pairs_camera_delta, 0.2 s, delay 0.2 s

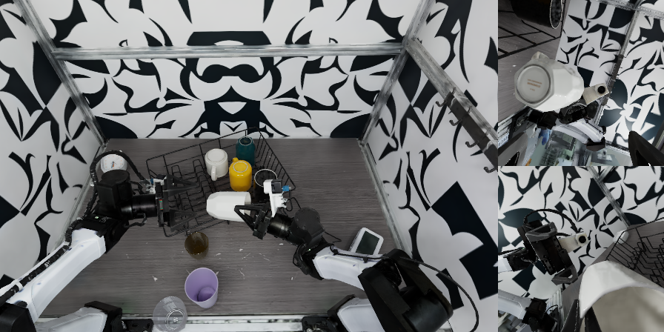R -26 115 741, -92 -35 18, 25 -18 95, 8. L -150 92 728, 95 -8 29, 10 -83 -56, 95. Camera 889, 0 -63 -78

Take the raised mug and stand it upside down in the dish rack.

R: position x=+2 y=-22 z=-38 rotation rx=+8.3 ry=-5.9 rz=+4.4 grip=-8 | L: position x=+3 y=-7 z=-16 rotation rx=+1.9 ry=+2.3 rz=-2.1 grip=+1
